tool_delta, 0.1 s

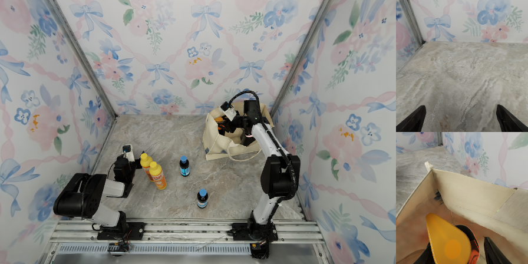R 128 644 599, -68 52 52, 55 -10 83, 50. L -349 795 489, -10 29 95, 100 2 9, 92. Camera 889, 1 78 63, 100 -1 0

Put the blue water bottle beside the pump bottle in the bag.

R488500485494488499501 L500500500
